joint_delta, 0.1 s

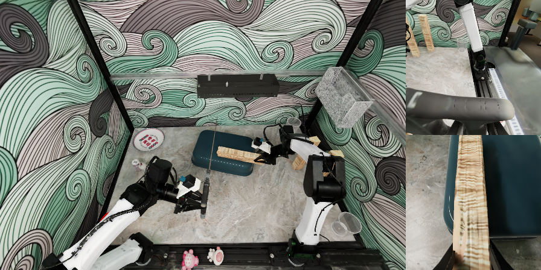R joints -4 114 84 -49 -44 -74, 412 -211 105, 19 68 -71, 96 -26 1, 35. L joints -31 53 46 -32 62 29, 116 55 263, -17 -94 -29, -98 14 12, 27. Camera -141 35 897, 67 3 -74, 1 -100 -3

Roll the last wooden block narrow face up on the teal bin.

R493484522477453499465 L500500500500500500473
